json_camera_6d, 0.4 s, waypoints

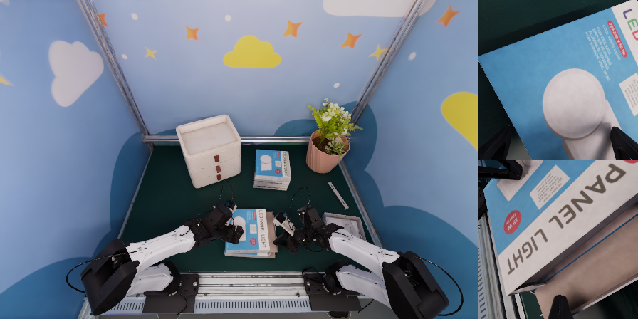R 154 343 813, -77 41 49, 42 -24 87, 0. L -31 293 833, 44 24 86, 86 17 -49, 92. Camera 897, 1 -65 -76
{"right": {"position": [0.154, 0.343, 0.813], "rotation": [-0.476, -0.879, -0.015, 0.423, -0.244, 0.872], "gripper": 0.000}, "left": {"position": [-0.031, 0.293, 0.833], "rotation": [0.267, -0.955, 0.131, 0.856, 0.173, -0.487], "gripper": 0.092}}

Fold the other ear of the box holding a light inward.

{"right": {"position": [0.159, 0.329, 0.811], "rotation": [-0.485, -0.874, -0.036, 0.384, -0.250, 0.889], "gripper": 0.000}, "left": {"position": [-0.049, 0.315, 0.840], "rotation": [0.307, -0.932, 0.193, 0.875, 0.196, -0.443], "gripper": 0.093}}
